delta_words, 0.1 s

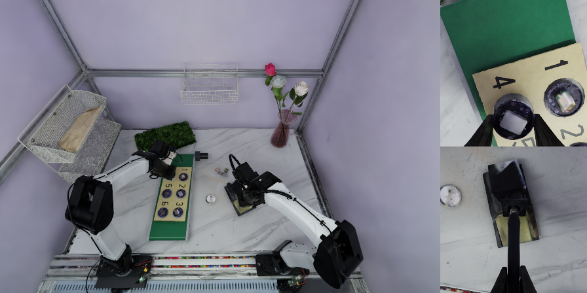R 113 768 346, -5 96 26, 98 -1 21, 13. L -243 816 500, 10 94 32, 95 1 -31, 42. Camera 897, 0 77 63, 100 0 0

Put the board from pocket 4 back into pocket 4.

R down 9 away 1 tipaway 0 close 13 L left 2 down 9 near 2 tipaway 0 close 6
